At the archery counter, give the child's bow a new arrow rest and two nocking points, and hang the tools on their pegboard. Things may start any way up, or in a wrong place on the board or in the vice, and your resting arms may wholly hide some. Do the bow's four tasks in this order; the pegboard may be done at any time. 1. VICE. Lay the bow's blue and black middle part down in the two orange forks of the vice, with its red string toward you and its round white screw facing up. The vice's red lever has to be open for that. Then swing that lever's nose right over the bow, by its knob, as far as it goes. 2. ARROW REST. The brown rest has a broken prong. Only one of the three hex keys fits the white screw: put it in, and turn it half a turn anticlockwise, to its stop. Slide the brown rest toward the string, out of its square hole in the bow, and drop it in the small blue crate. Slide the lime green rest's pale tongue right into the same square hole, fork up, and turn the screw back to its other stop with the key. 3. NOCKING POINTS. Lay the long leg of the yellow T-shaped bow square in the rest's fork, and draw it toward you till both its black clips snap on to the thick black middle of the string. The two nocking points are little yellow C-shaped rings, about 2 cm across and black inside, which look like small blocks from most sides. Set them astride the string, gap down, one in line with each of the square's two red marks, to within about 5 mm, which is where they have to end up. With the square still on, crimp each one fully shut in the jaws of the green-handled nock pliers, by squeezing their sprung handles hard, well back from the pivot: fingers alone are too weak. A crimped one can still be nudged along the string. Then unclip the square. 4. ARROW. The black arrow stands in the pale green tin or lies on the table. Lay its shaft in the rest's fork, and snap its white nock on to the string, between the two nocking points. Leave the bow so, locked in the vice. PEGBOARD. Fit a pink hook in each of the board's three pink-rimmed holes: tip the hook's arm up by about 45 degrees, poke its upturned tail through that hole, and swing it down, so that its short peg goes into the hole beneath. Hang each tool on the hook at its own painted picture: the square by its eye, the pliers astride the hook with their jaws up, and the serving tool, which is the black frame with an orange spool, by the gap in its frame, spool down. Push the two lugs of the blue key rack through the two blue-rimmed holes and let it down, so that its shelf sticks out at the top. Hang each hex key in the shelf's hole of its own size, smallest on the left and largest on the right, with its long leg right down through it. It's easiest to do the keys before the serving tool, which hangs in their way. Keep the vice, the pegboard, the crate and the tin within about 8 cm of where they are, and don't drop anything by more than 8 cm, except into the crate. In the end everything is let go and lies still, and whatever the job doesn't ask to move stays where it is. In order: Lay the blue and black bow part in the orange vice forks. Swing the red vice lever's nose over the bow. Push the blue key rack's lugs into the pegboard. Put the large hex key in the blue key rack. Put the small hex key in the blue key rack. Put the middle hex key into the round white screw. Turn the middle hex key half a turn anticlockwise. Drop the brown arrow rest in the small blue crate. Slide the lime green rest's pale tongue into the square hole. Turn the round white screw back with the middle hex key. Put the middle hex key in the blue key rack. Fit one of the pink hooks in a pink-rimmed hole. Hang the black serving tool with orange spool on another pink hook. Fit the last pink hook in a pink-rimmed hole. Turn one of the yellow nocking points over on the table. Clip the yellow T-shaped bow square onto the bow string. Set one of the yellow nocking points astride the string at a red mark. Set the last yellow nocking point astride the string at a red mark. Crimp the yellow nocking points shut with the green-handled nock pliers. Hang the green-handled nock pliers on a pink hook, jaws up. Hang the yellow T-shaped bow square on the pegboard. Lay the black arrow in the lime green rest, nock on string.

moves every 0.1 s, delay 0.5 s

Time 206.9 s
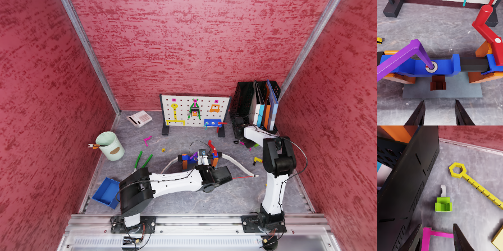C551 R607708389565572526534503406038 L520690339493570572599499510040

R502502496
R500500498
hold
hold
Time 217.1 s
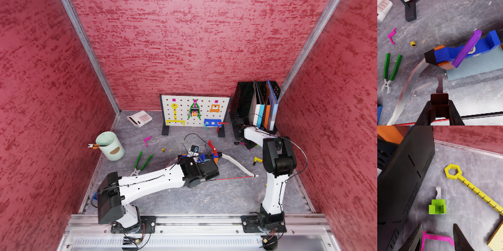C551 R608708388567570524533501405038 L499677332484579559595528489024

L474496518497487495490
L472496519499485494490
L472498518499485494490
L476499516499486494490
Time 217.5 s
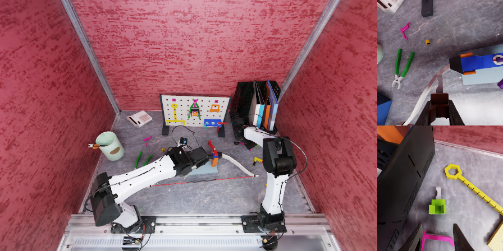C551 R608708388567570524533501405038 L488674338478581554596527499024

L474500516500485494490
L472502516501484493490
L475502515502485493490
L473504514503484493490
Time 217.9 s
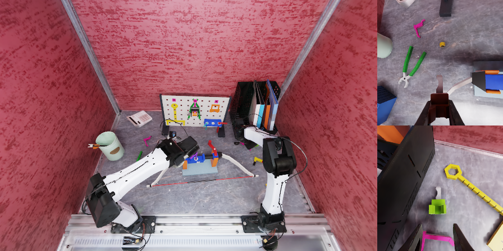C551 R608708388567570524533501405038 L477673344471582549596525515024

L471507513503483493490
L474507512502485494490
L472507510503484494490
L470507509503484493490
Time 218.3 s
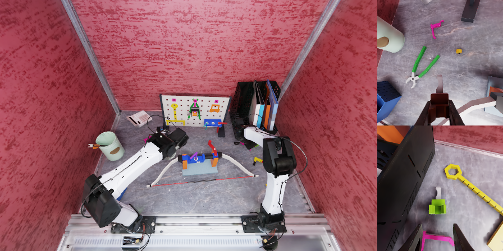C551 R608708388567570524533501405038 L465672349464582544592522532024

L472508507503485494490
L470508504503484493490
L470509501504484493490
L472509500504485493490
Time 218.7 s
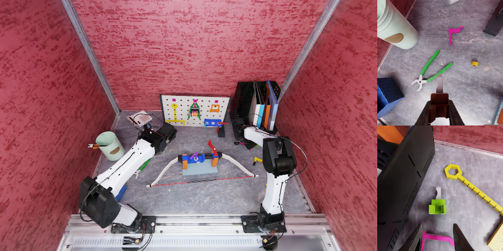C551 R608708388567570524533501405038 L454673352459582540585519549024

L470509495503484492490
L471509492503484491490
L473510491503485491490
L475510485503485491490
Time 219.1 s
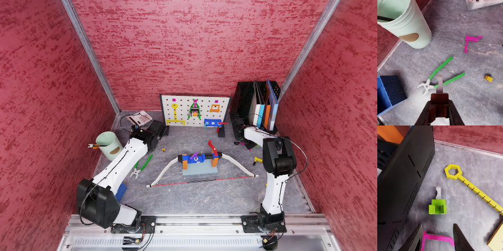C551 R608708388567570524533501405038 L442675353454582534575515564024

L477510481503486490490
L478510479502486489490
L481510475502486488490
L485511472501487487490
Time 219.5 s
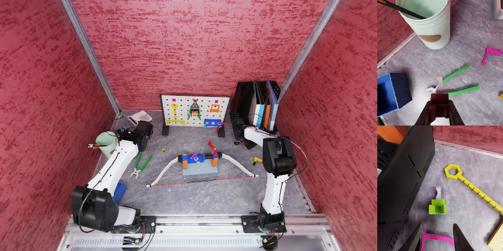C551 R608708388567570524533501405038 L429677349451583527562511578024

L487512467500488487490
L491513464500488486490
L494514462499488486490
L497515463498489485490
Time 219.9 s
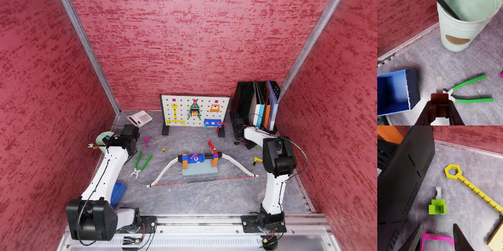C551 R608708388567570524533501405038 L419679341452585521547505588024

L499519464497489485490
L500522466496489485490
L502522472496491486490
L503523482497494488490
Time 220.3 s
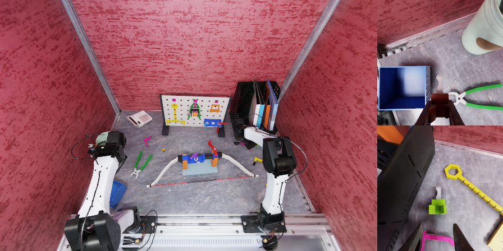C551 R608708388567570524533501405038 L412681329456589515531499595024

L504523492498497490490
L504520498499499492490
L503518504501501494490
L502516507502501495490
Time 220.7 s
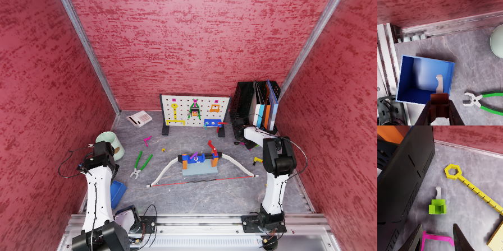C551 R608708388567570524533501405038 L408685316464593506514499599023

L502515508502502496490
L502511509503502496490
L502510509503502497490
L502510509502502497490
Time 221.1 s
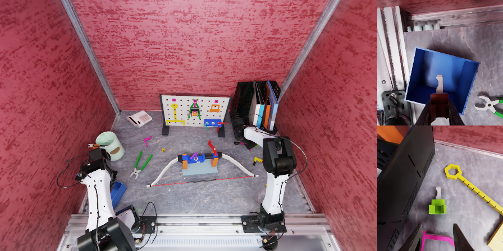C551 R608708388567570524533501405038 L409691310470595499507503600023

L502512508502502497490
L502512508502502497490
L502510507502501496490
L502507508502502496490
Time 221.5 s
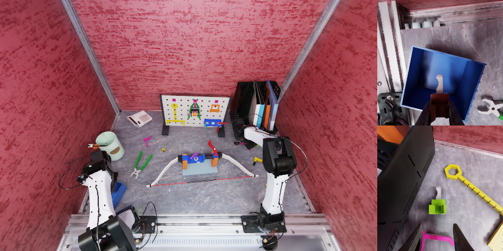C551 R608708388567570524533501405038 L409695310471596500507502600023

L502504508502502497490
L503504507501502496490
L503505506501502496490
L503504506501502496490
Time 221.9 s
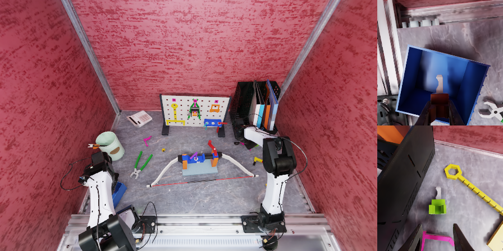C551 R608708388567570524533501405038 L409698310471596500507502600023

L503504505501501497490
L502502503
L501501502
hold
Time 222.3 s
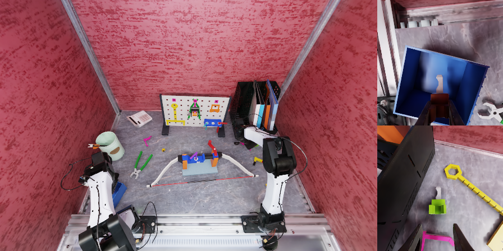C551 R608708388567570524533501405038 L408698310471596501507501600023

hold
hold
L500500499500500500514
L499500499500500500512
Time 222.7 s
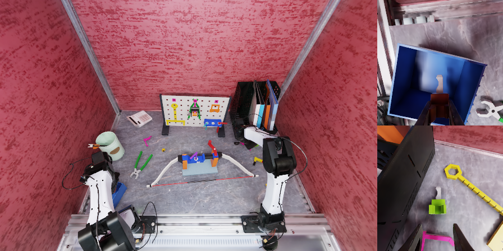C551 R608708388567570524533501405038 L409699312473596502508500600023

L500500499500500500510
hold
hold
hold
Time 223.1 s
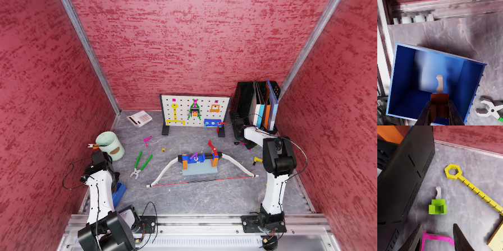C551 R608708388567570524533501405038 L409699312474597502508500600024

hold
hold
hold
hold
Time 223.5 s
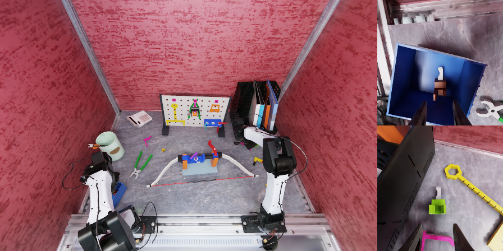C551 R608708388567570524533501405038 L409699312474597502508500600035

R506506502 L501495500
R511511503 L503491501
R510511502 L503491501
R510514502 L503485501
R507517501 L503482501
R507519500497499499500 L503480501
R506518499497499499500 L503484501
R506517498497499499500 L502489500
R507516499 L502493499
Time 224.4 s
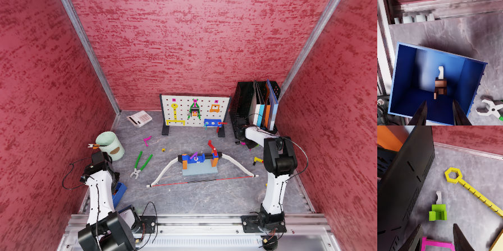C551 R610708389567570524532502405038 L410699311474597502509501600035

R508516499 L501494500
R509517499 L500494501
R508517499 L500494502
R506515498 L499495502
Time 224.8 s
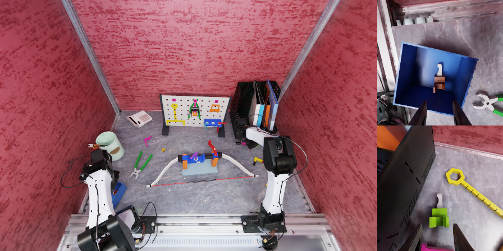C551 R612710390567570524532502405038 L410695312474596503509500600035

R504514498 L499497501
R502512497
R502512497
R502512497
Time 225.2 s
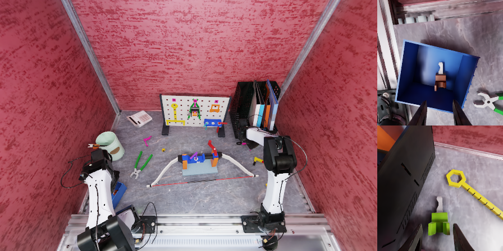C551 R614712390568570524532502405038 L411694312474597502509500600035

R502512496
R502510496
R501506498
hold
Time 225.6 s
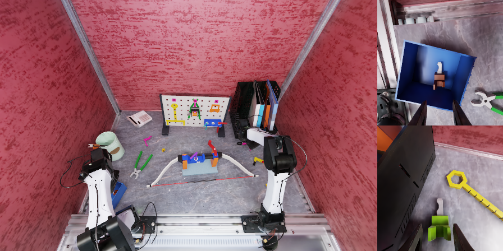C551 R614712391568569524532502405038 L411693312474597503508499600035

hold
R500499501500500500462
R500500500500500500462
R500500500500500500477
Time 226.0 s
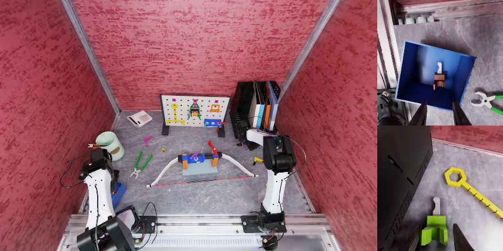C551 R615715389568570523532500405038 L411693312474597503508499600035

R500500500500500500477
R500500500500500500477
hold
hold
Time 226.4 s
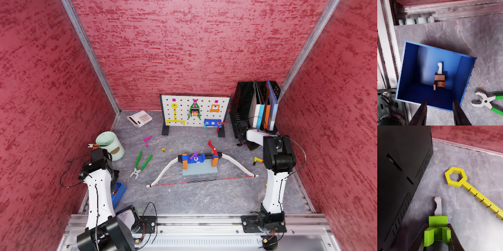C551 R615715390568570523533500406023 L411693312474596502508500600035

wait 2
R498489497 L506494505502508501500
R496479495 L511488510505516502500
R484470495501496500490 L514484514507522503500
R473461497502493500490 L515483514508523503500
R472460500504493500490 L513488511506519501500
R465463500503490499490 L513490510505517500500
R463467498502489498490 L513491510505517500500
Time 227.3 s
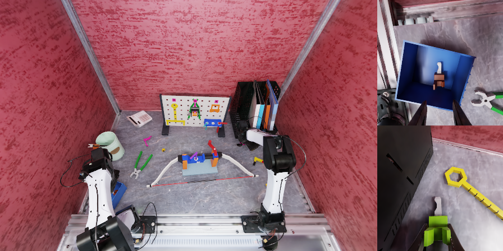C551 R615715390568570523533500406023 L411693313473596504511499599035

R459468497501487498490 L514489512506518500500
R468470497502490498490 L512491510505514499500
R470467494501490497490 L511490511506514499500
R470466491500489496490 L512490511506516500500
